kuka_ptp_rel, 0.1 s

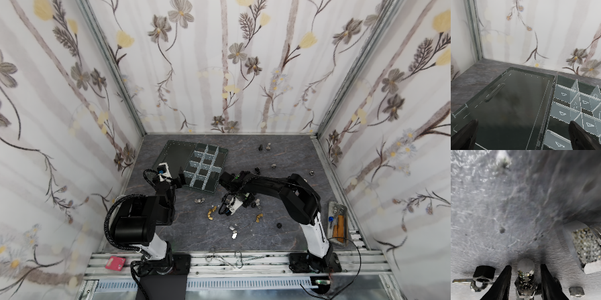R joints 50 123 85 -55 18 -80, 281 -42 17, 20 -24 -95, 75 66 -1, 29. L joints 1 91 14 68 -6 -8, 377 323 132, 98 10 -16, 12 -98 12, 93. Camera -125 80 907, 63 -2 -77, -1 -100 2

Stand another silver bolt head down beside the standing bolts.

R: PTP_REL {A1 -0.03, A2 -0.04, A3 -0.03, A4 0.02, A5 -0.09, A6 -0.04}
R: GRIP(24.0)
